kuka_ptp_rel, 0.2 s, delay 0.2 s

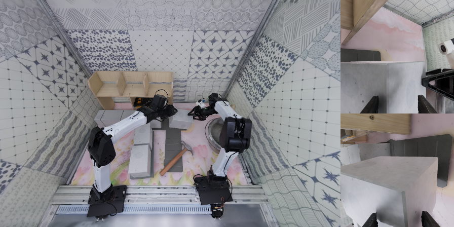R joints -11 106 86 -58 -49 7, 400 -245 167, 24 72 -65, -9 -65 -76, 47. L joints -44 117 103 -23 8 -48, 411 -114 214, 45 -66 -60, -16 -72 67, 42. Camera -75 -44 804, 63 -6 -78, -10 -100 0

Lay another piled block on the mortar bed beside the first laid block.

R: PTP_REL {A1 0.04, A2 1.57, A3 -0.03, A4 1.53, A5 -0.01, A6 0.10}
R: GRIP(43.6)
L: PTP_REL {A1 0.16, A2 0.89, A3 -1.01, A4 2.46, A5 -0.64, A6 -0.06}
L: GRIP(40.4)
